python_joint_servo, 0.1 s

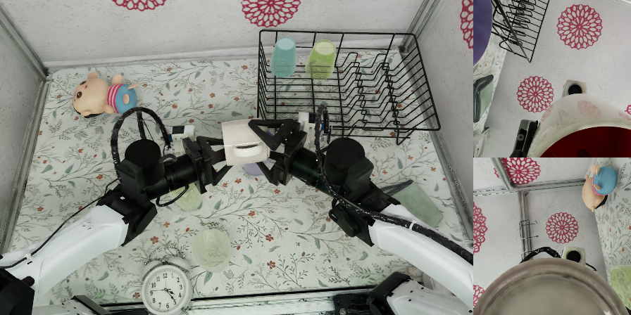R joints 30 69 34 28 -21 94, 301 -52 256, 62 78 -8, -12 -1 -99, 85. L joints -34 82 39 34 32 -101, 295 -4 230, 40 -91 -13, 28 -1 96, 35. Camera -40 -3 835, 47 -1 -88, -7 -100 -2
right.servo_j([0.525, 1.199, 0.588, 0.486, -0.371, 1.642])
right.gripper.move(0.085)
left.servo_j([-0.588, 1.435, 0.684, 0.598, 0.551, -1.757])
left.gripper.move(0.035)

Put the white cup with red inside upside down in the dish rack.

right.servo_j([0.517, 1.193, 0.584, 0.494, -0.381, 1.634])
right.gripper.move(0.063)
left.servo_j([-0.581, 1.429, 0.680, 0.565, 0.555, -1.755])
left.gripper.move(0.036)
